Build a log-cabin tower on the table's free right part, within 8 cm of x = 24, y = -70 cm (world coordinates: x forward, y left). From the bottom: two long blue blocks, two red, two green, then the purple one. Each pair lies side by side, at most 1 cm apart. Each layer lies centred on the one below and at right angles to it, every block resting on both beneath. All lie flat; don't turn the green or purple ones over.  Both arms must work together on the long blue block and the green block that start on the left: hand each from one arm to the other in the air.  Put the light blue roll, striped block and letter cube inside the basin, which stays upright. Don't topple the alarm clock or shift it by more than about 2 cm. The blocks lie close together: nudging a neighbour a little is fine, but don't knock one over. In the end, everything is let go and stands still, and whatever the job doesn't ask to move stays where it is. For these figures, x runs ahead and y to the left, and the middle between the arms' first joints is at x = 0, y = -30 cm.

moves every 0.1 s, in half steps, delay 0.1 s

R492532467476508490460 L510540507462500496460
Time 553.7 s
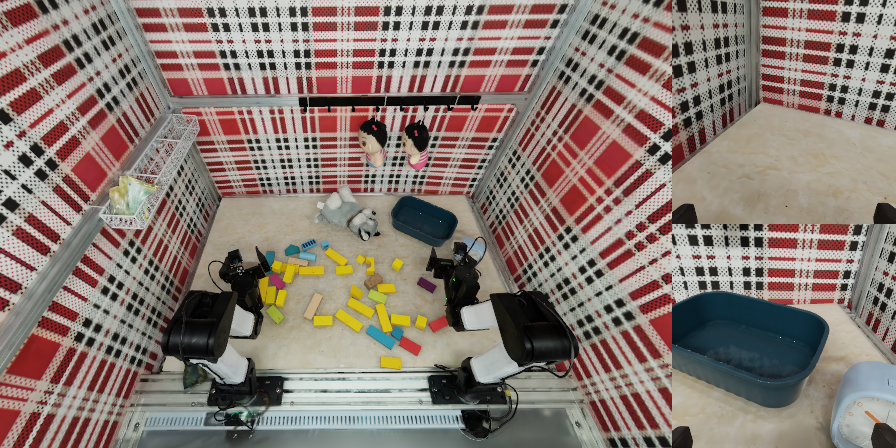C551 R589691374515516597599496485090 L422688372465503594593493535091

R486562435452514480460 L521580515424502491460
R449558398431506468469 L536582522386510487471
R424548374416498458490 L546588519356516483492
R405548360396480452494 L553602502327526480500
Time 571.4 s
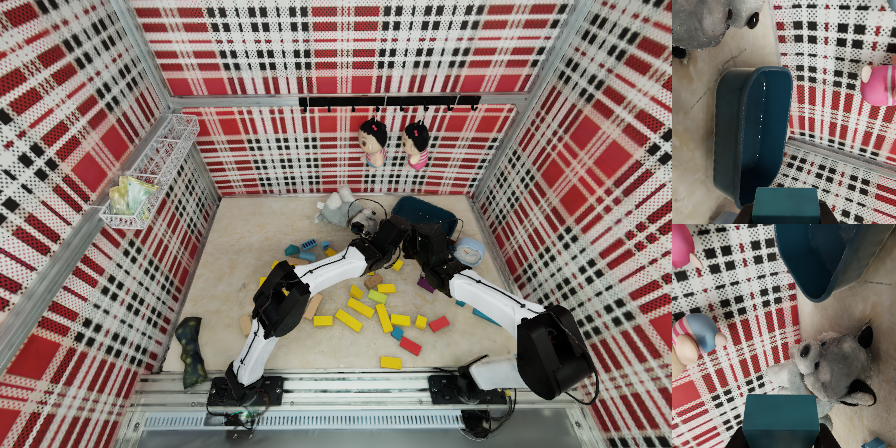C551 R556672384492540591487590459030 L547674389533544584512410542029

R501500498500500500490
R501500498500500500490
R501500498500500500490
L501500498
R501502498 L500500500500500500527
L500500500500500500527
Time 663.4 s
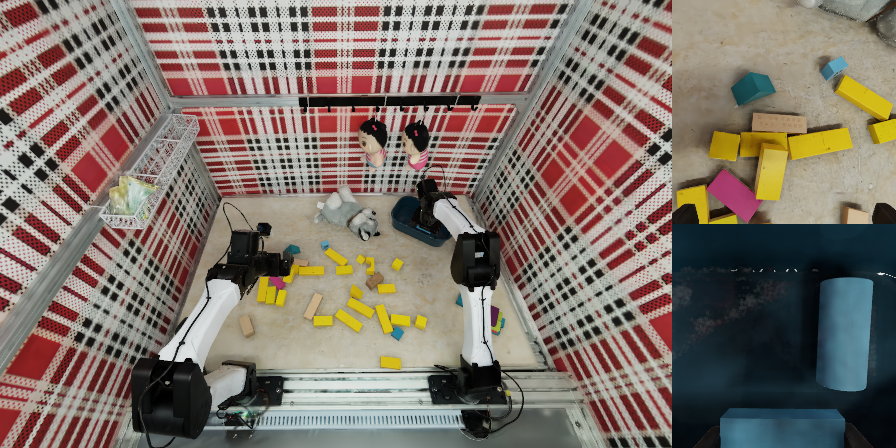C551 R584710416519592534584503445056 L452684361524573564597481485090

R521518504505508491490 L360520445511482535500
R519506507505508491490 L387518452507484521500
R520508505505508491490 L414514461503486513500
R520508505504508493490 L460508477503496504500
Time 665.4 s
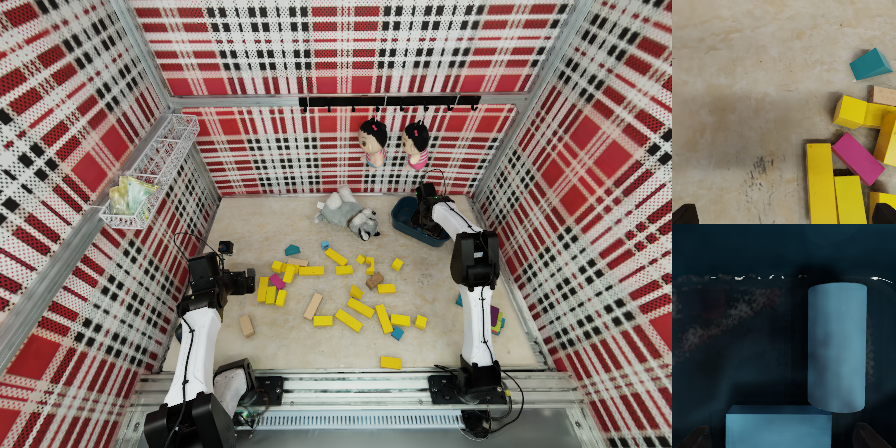C551 R586713417524591535582501443071 L425688351501571570600498500090

R498432472487496500500
R486384475493486501500
R471356477496478503500
R431366459501468503474
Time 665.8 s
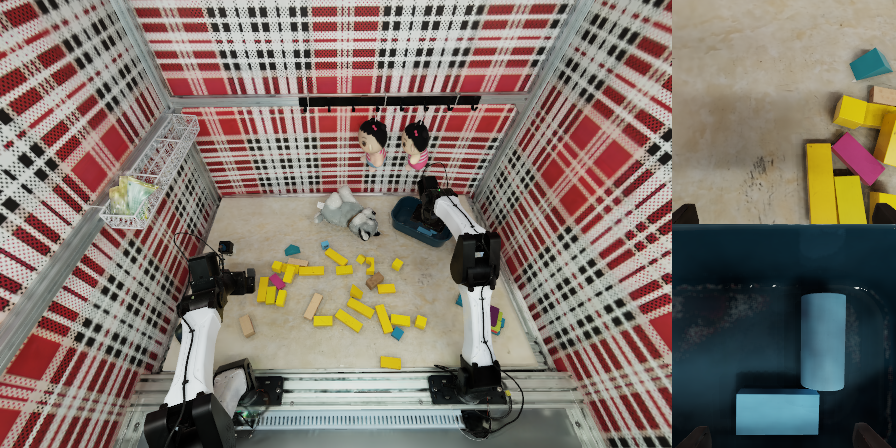C551 R586704416524591533582499443071 L425688351501571570600498500090

R394370449508460506474
R355406423508450506485
R339436410505446507500
R339464405504444506500
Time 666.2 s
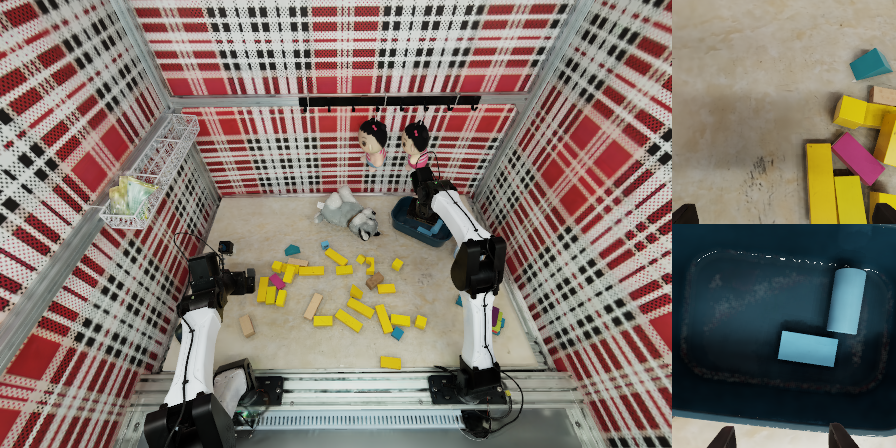C551 R571690408517591538591501458045 L425688351501571570600498500090

R346474414504444506500
R345476426508442506500
R341470438511442505500
R335472455512442506500
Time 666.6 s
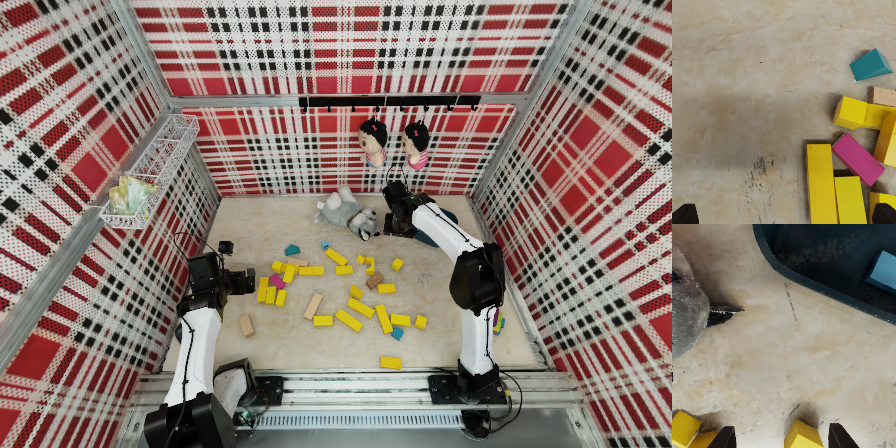C551 R547690394506592538599500484045 L425688351501571570600498500090

R334476465513442505500
R335488484512444504500
R335504502510448503500
R337524516508452502500
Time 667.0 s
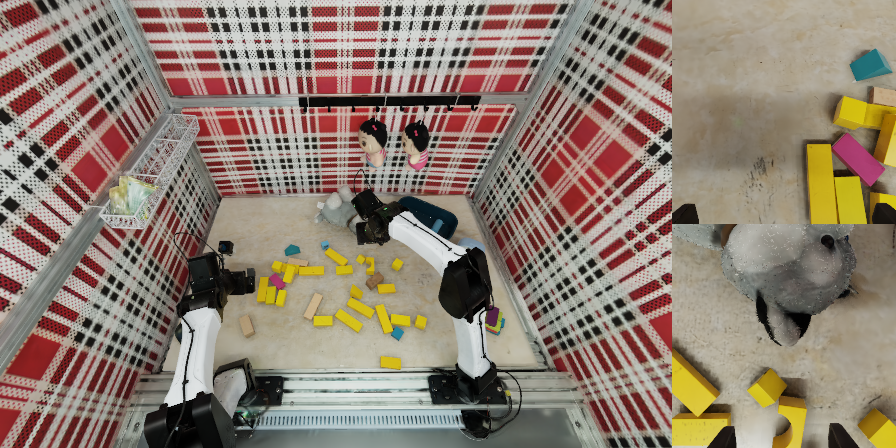C551 R521688388494590543599501512045 L425688351501571570600498500090

R342536516505456498500
R359536521506464501500
R376532523507472504500
R422534517505482503500
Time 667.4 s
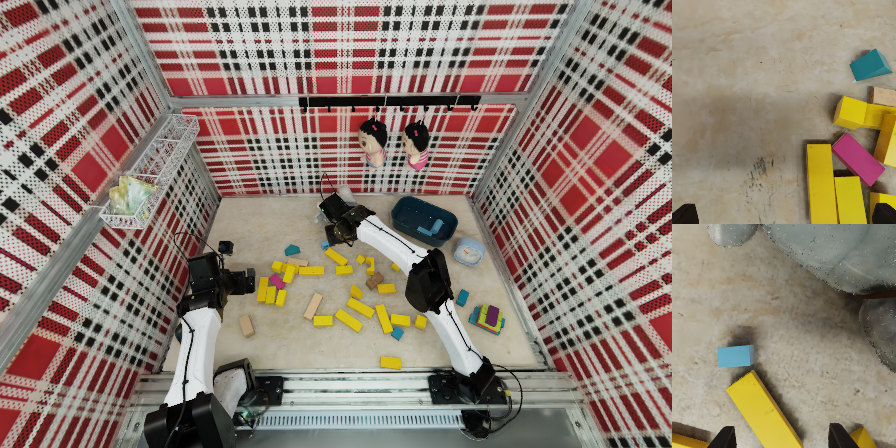C551 R496695393485587546595501530045 L425688351501571570600498500090

R455534513503488504500
R484534501498492499500
R487526500497492501500
R489518499499492502500
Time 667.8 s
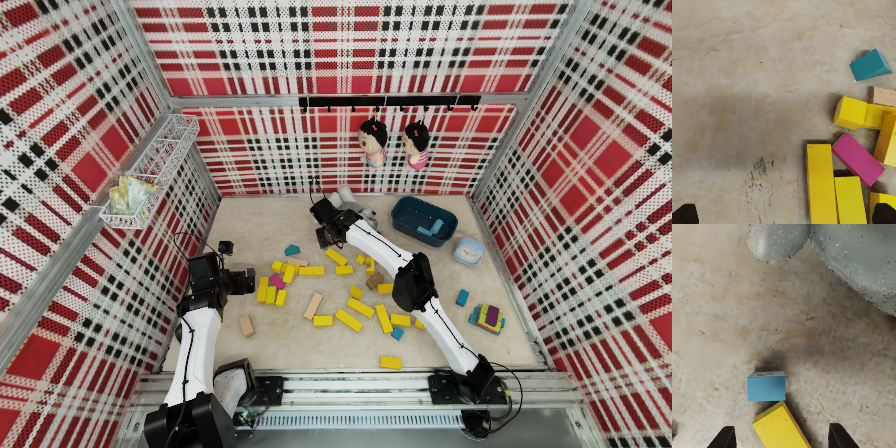C551 R489701396483587547594500534045 L425688351501571570600498500090

R490514497499492502500
R491508495499494502500
R491500495499494502500
R490496497499494502500
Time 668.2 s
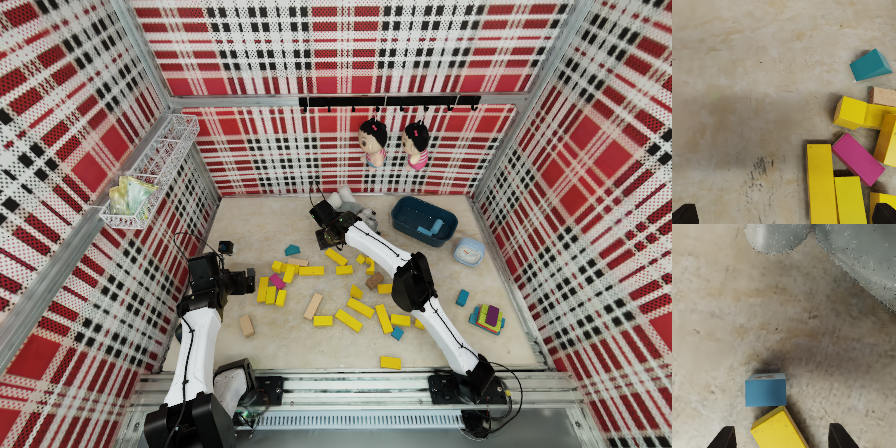C551 R489704396483587546594500534045 L425688351501571570600498500090

R490496497499494502500
R492496498499494502500
R496498496
R497500496
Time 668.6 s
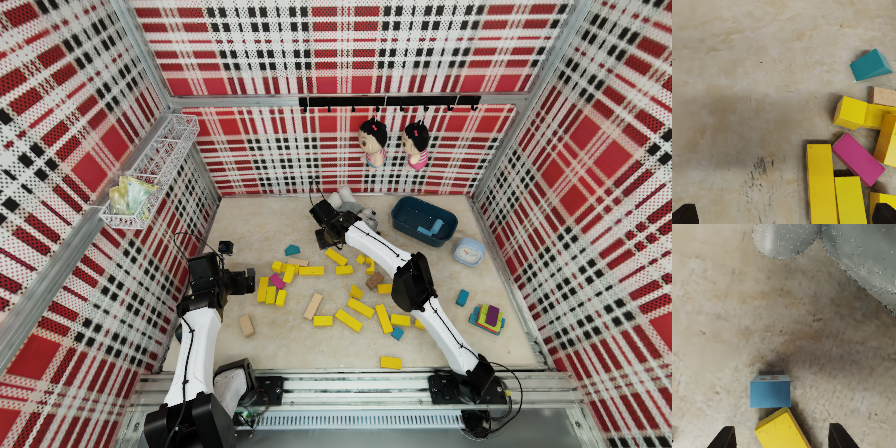C551 R489703396482587546594501535045 L425688351501571570600498500090

hold
hold
hold
R489522508502500501500
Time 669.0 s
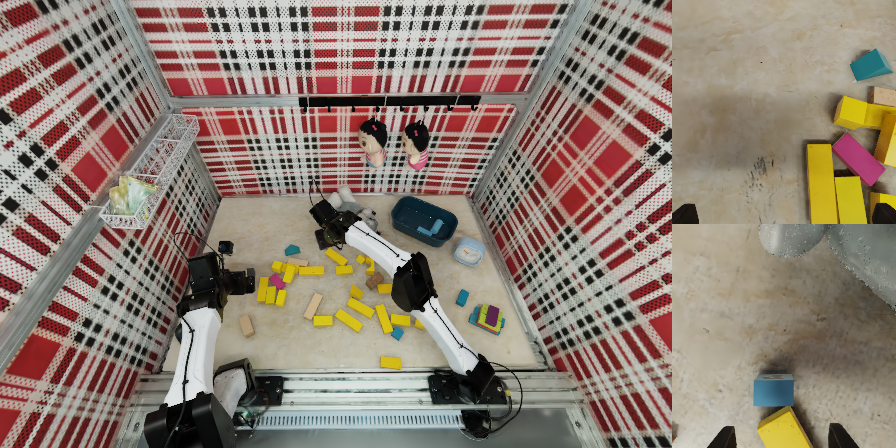C551 R488703396481587545593501537045 L425688351501571570600498500090

R476544517504502504500
R476562521504502502500
R480570521
R486552515502500501500
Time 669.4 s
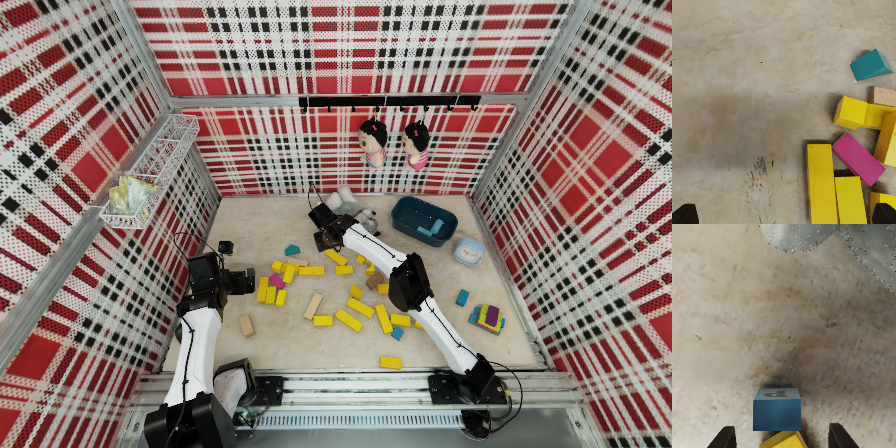C551 R487711397481587545593501537045 L425688351501571570600498500090

R492530512
R493508510
R494502508
R497498505
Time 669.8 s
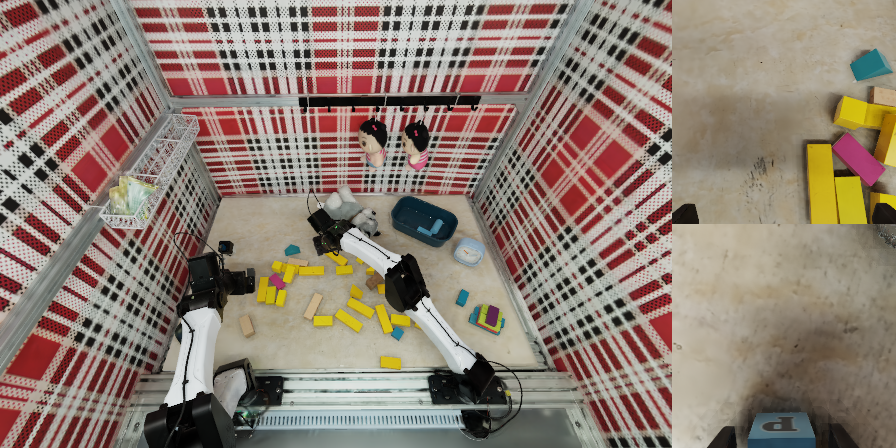C551 R486717398482587545593501537045 L425688351501571570600498500090

R497494505
R498496504
R498496504
R499496502
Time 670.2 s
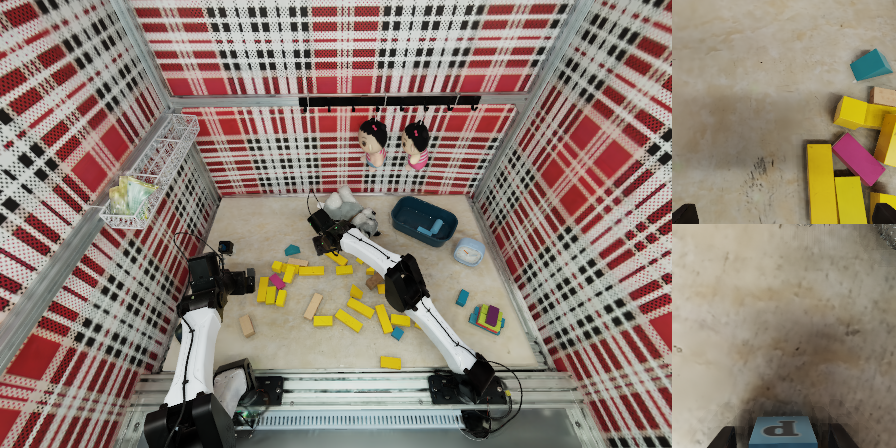C551 R485717399481587545593501537045 L425688351501571570600498500090

hold
R500494500
R499490502
R499488502
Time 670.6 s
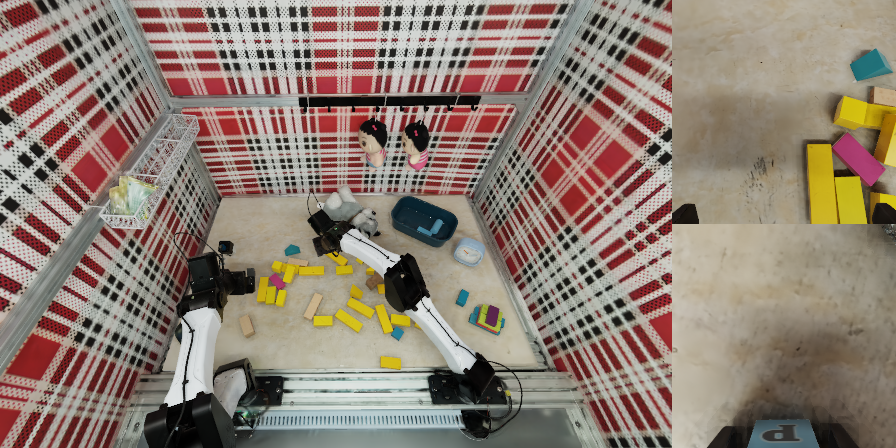C551 R485718399481587545593501537045 L425688351501571570600498500090

R499488502
R499490502
R499490502
R499490502
R499490502
R499490502
R499490502
R499490502
R499490502
R499490502
R500490500
R500494500
R503496499
hold
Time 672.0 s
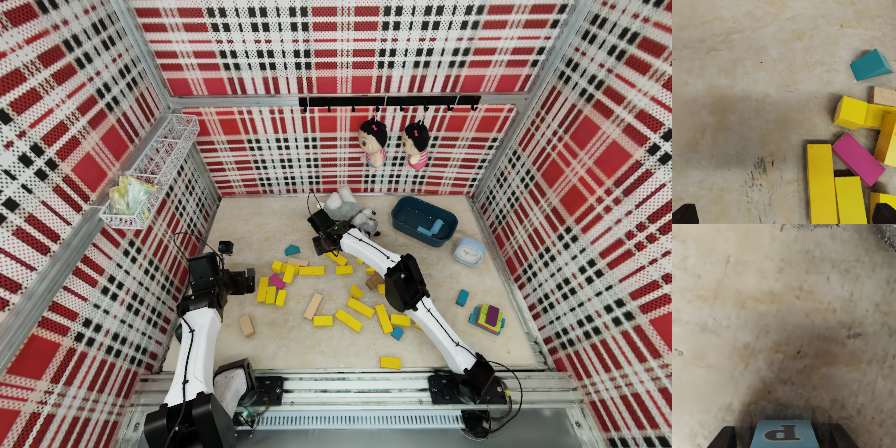C551 R485717399481587546593501537045 L425688351501571570600498500090

hold
R503504499
R504510497
R504512497
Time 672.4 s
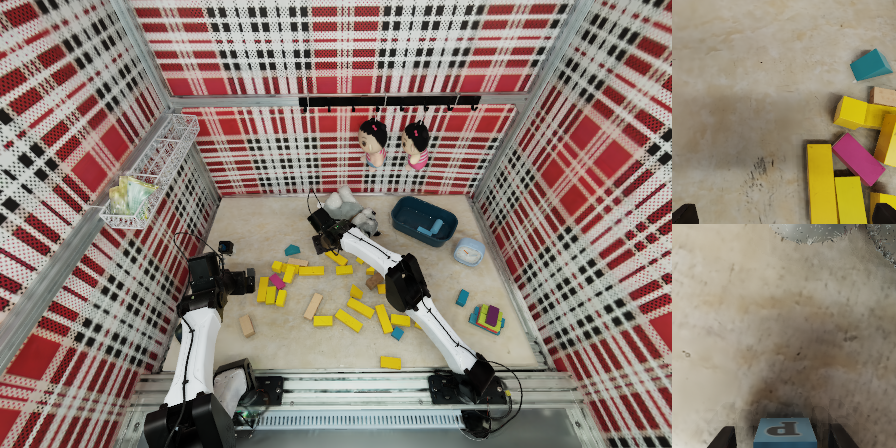C551 R485715399480586547593502537045 L425688351501571570600498500090

R504512497
R500506500
hold
hold
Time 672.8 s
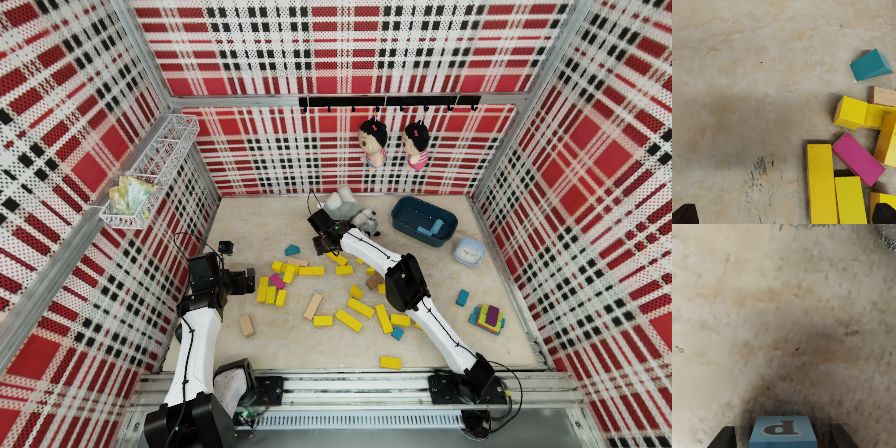C551 R485717399481587546593501537045 L425688351501571570600498500090

R501500503500502500471
R501500503500500500471
R504502500498502499484
R508506497497502496490
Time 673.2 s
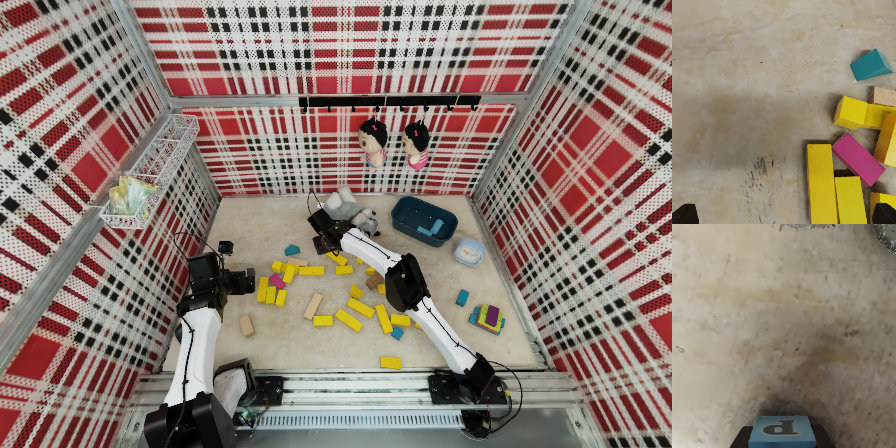C551 R485716399481587546593501537027 L425688351501571570600498500090

R509464491498502499490
R509422487502502501490
R527372482508504506490
R545328478514504512490
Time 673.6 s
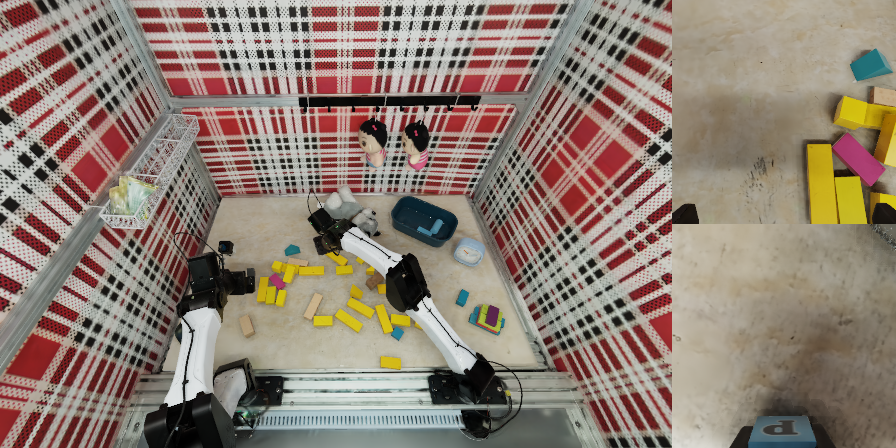C551 R487714397482588544593500537027 L425688351501571570600498500090

R590340474514506512490
R620374480515508510490
R652438487507510504490
R668478495504510497490
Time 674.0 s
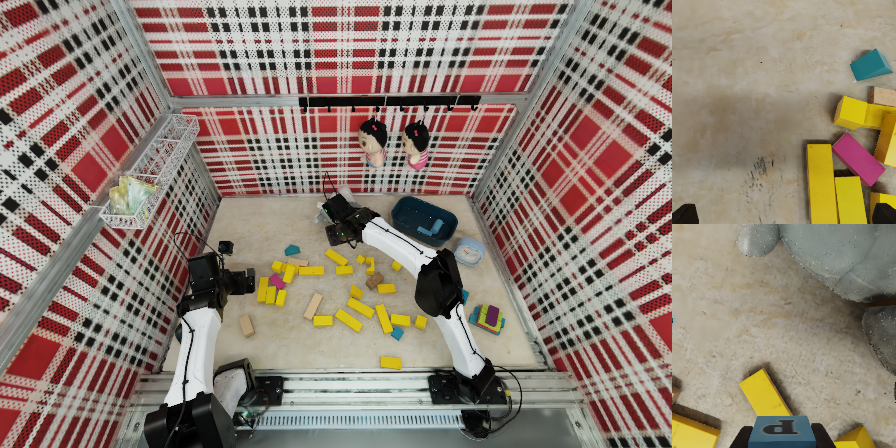C551 R501688390480584550594502534027 L425688351501571570600498500090

R665500514499506497490
R656500527499504497490
R644494557504504502490
R639496570503504504490
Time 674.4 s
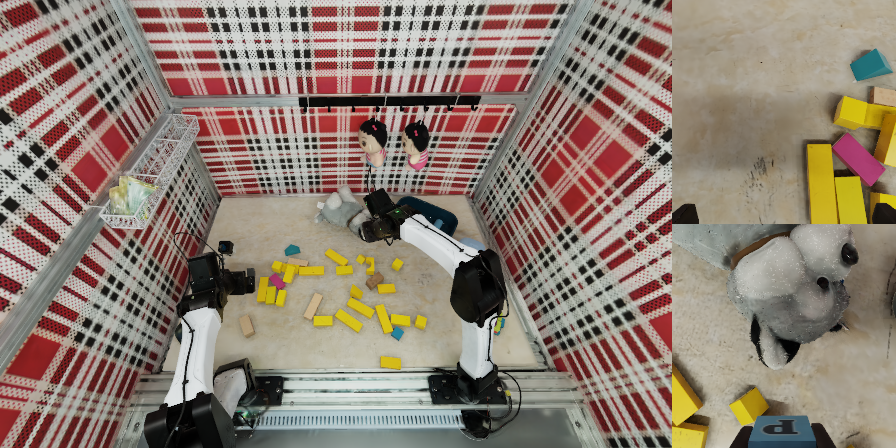C551 R531686393488585551597499524027 L425688351501571570600498500090

R628504585503504504490
R619510596500502504490
R608518610500502504490
R604540613494500504490
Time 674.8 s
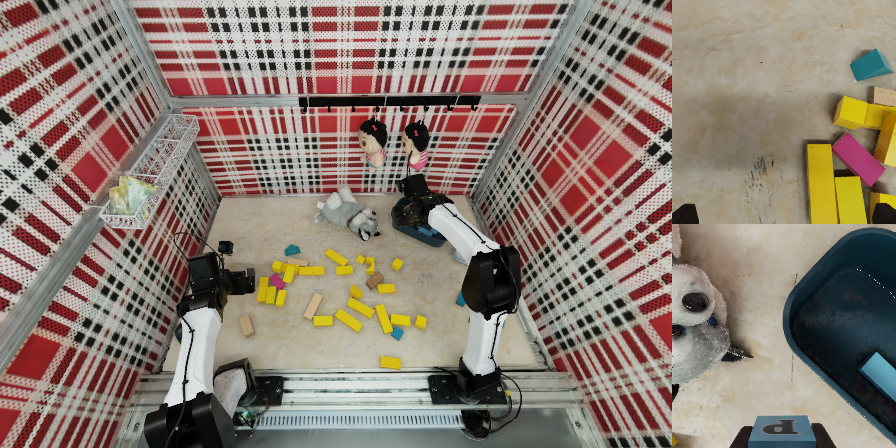C551 R556682408492583556599499515027 L425688351501571570600498500090

R604558618495502502490
R602560626498502504490
R575582605504500504490
R549602581509500505490
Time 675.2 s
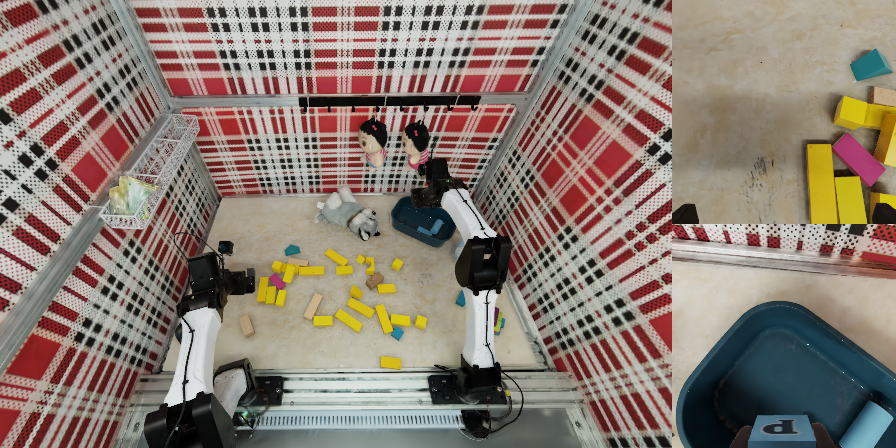C551 R576685430496580560600499508027 L425688351501571570600498500090

R518628536501496503490
R493634523500494504490
R486630511496492504490
R487620504494494504490
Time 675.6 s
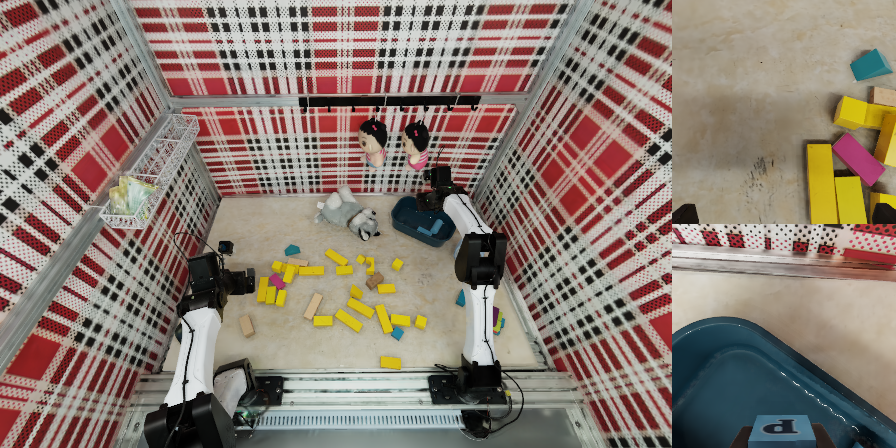C551 R582699434497580560600499506027 L425688351501571570600498500090

R487600498494494504490
R488588494492494503490
R489570495494494504490
R487556498494494504490
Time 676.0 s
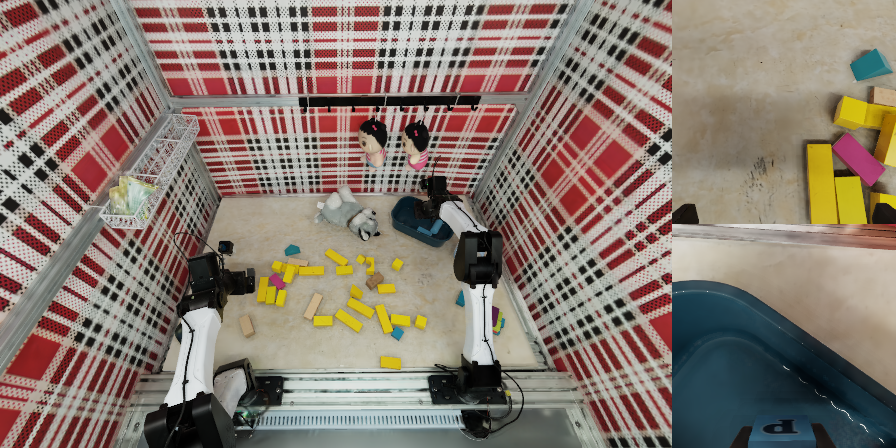C551 R582708434497581559600499506027 L425688351501571570600498500090

R487552498494494504490
R487550498494494504490
R487550498494494504490
R487550498494494504490
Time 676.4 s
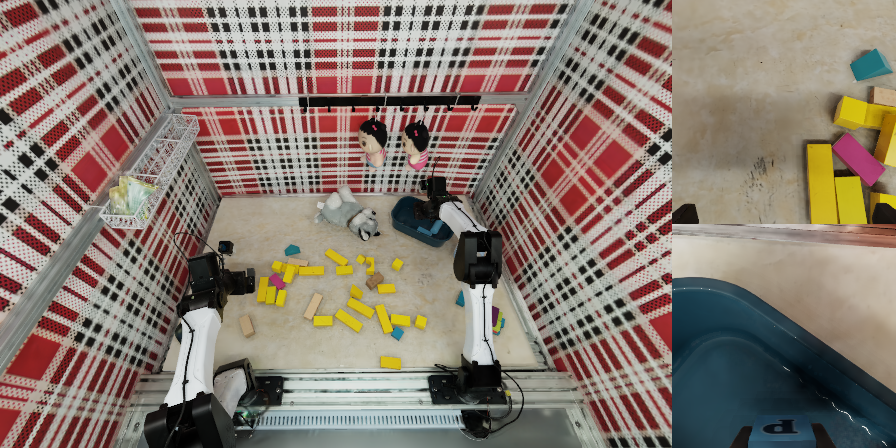C551 R582709434497581559600499506027 L425688351501571570600498500090

R488544496494496504490
R491528495
R495510497
R496498500
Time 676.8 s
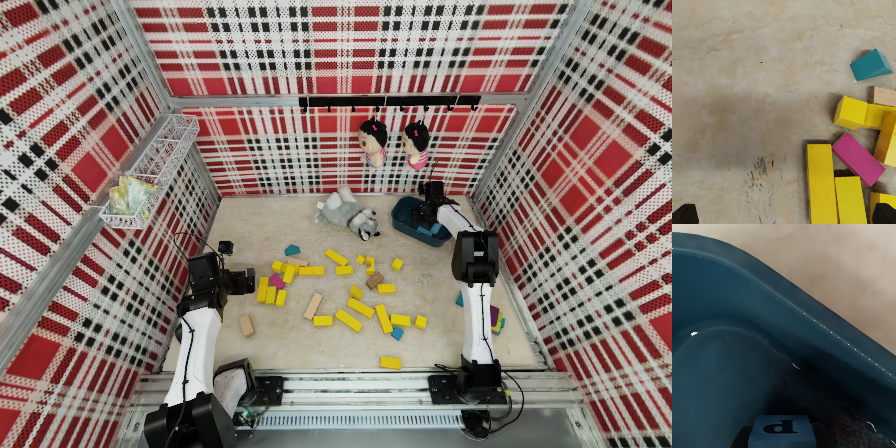C551 R581715433495583556600501508027 L425688351501571570600498500090

hold
hold
hold
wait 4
R503496499500500500515
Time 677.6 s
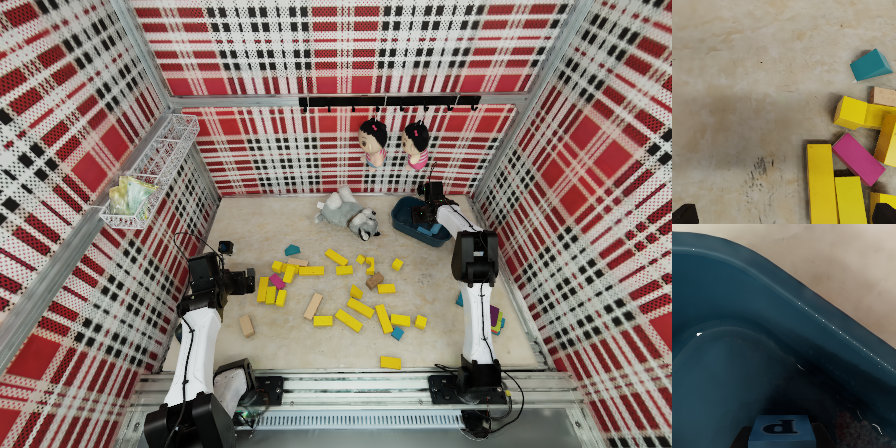C551 R580715434494582556600501508027 L425688351501571570600498500090

R503496499500500500515
R501500494496500498512
R502506487494500499500
R503470481491500500500
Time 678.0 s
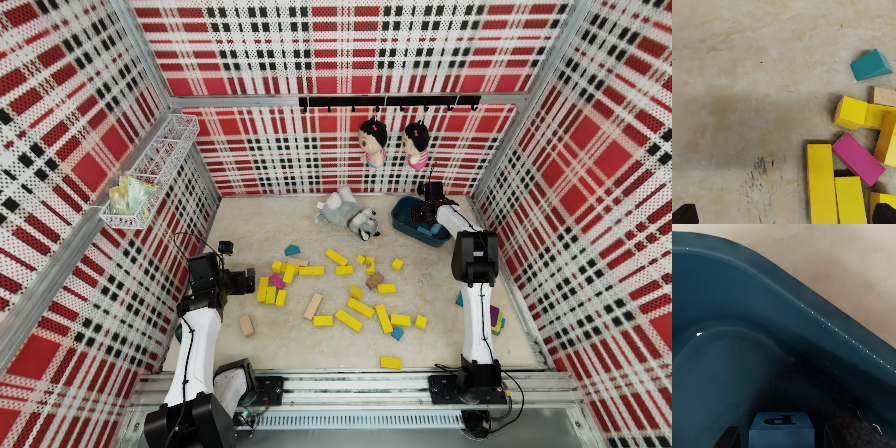C551 R580715433494583556600501508041 L425688351501571570600498500090

R504432479489500499500
R496372482498502499500
R489318490510504498500
R463318461518506500540
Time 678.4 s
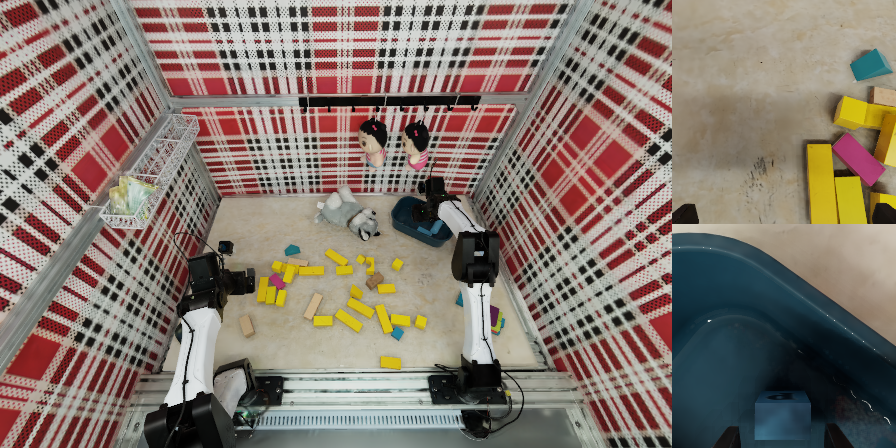C551 R580709431494585552600502508041 L425688351501571570600498500090

R440328436521508502540
R420380397515510501531
R413426384513512502511
R417468371506514501506
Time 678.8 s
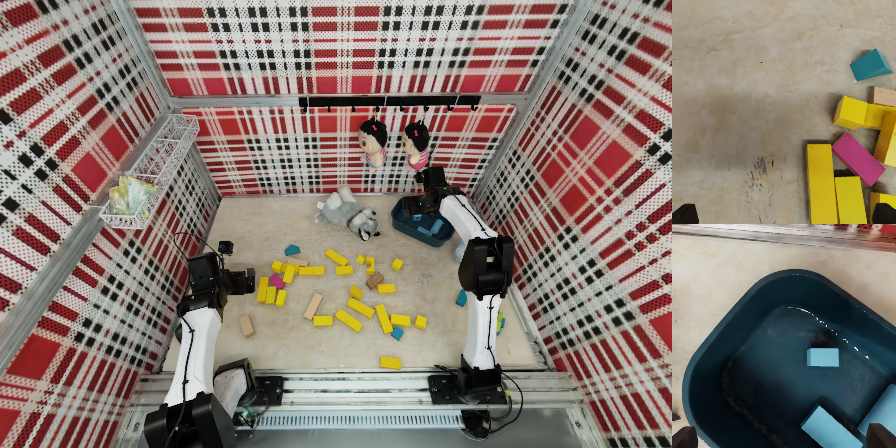C551 R569688419493582557600502510087 L425688351501571570600498500090

R423482369504516502500
R428472376506516501500
R428458385509514500500
R441454412511508501500
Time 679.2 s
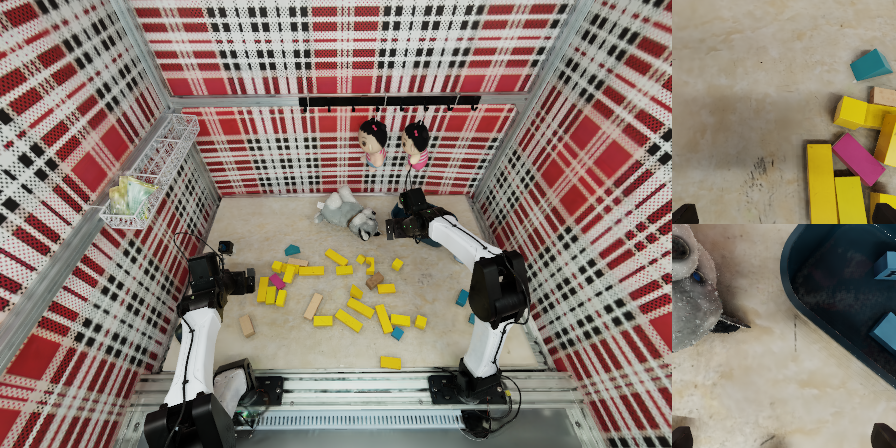C551 R552690394493585553599501511090 L425688351501571570600498500090

R456460435511504501500
R487472469509508500500
R507480490507510499500
R513480505506512501500
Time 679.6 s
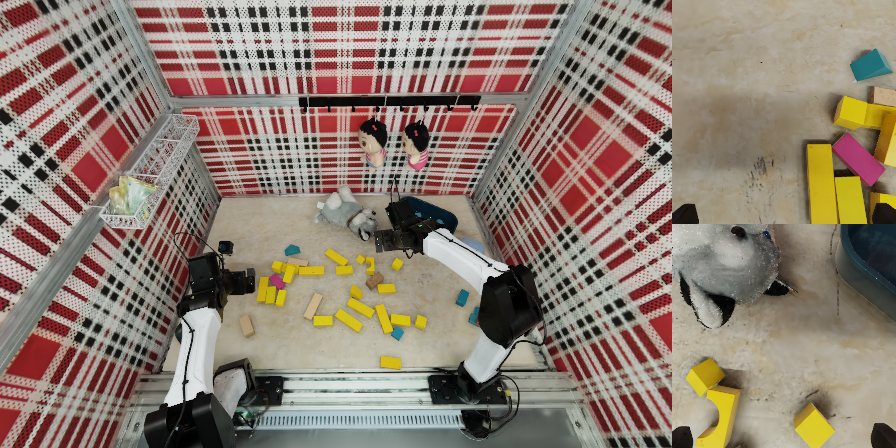C551 R543687383492584554599501513090 L425688351501571570600498500090

R513478505506510501500
R513478505506508501500
R513478505507508499500
R511478505506508501500
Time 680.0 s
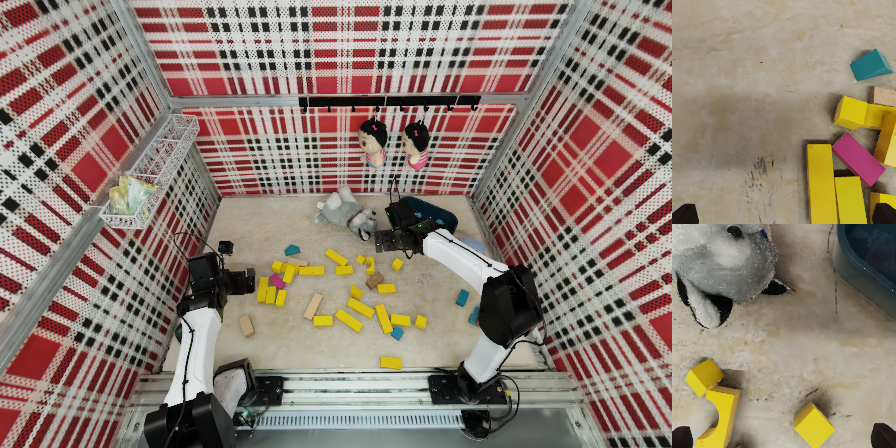C551 R543687383493584554599501512090 L425688351501571570600498500090

R509484505504506500500
R507490504
R504496502
hold
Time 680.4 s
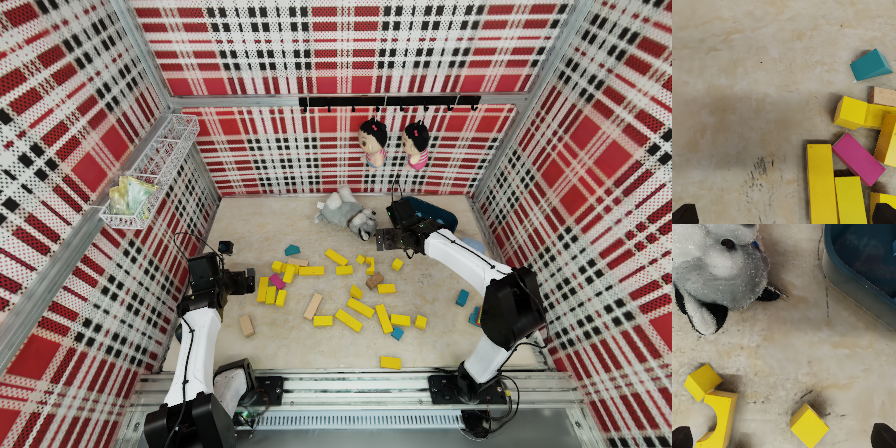C551 R544685383494582556600501509090 L425688351501571570600498500090

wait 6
R499496502
R499496502
R499496502
hold
hold
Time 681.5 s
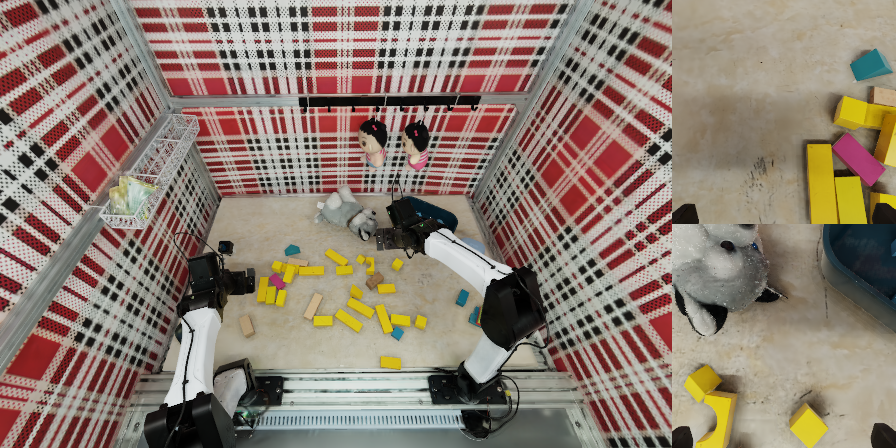C551 R544685383494582556600501509090 L425688351501571570600498500090

hold
hold
hold
hold
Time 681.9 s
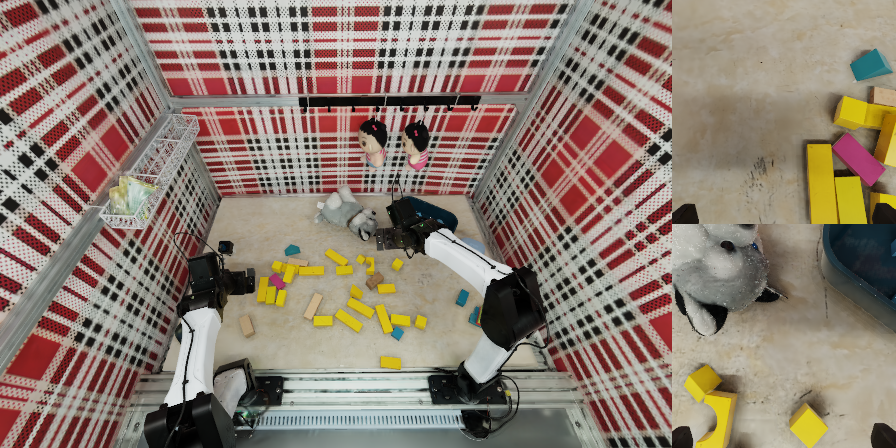C551 R544685383494582556600501509090 L425688351501571570600498500090

hold
hold
hold
hold
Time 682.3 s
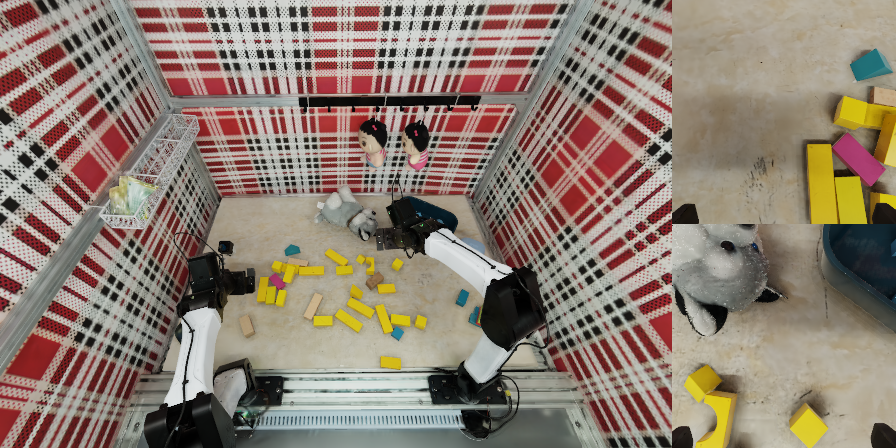C551 R544684383494582556600501509090 L425688351501571570600498500090

hold
hold
hold
hold
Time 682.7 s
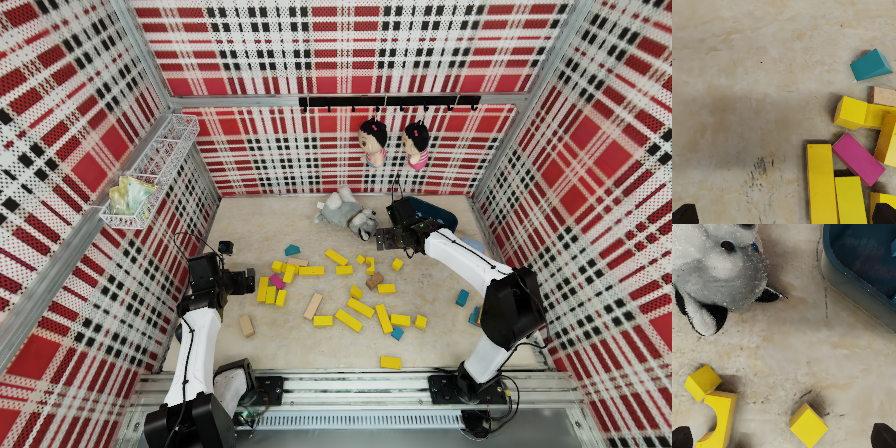C551 R544684383494582556600501509090 L425688351501571570600498500090

done
